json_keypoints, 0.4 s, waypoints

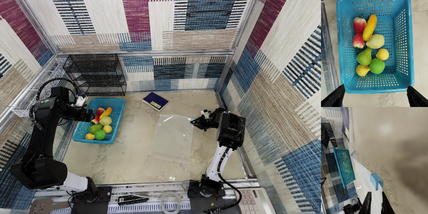R 398 -303 43, 37 79 -49, -22 -44 -87, 13. L 343 339 251, 40 -7 -91, -18 -98 0, 92. Camera -110 -75 883, 62 -1 -79, -4 -100 -2
{"right": {"points": [353.3, -397.7, 101.3, 401.4, -295.7, 57.2, 394.0, -310.2, 28.1]}, "left": {"points": [294.1, 347.6, 360.8, 332.7, 283.8, 251.5, 352.4, 393.8, 251.3]}}

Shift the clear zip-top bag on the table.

{"right": {"points": [349.4, -397.7, 97.1, 393.3, -298.0, 45.6, 388.7, -307.1, 28.1]}, "left": {"points": [293.9, 347.5, 360.9, 332.4, 283.6, 251.6, 352.2, 393.6, 251.4]}}
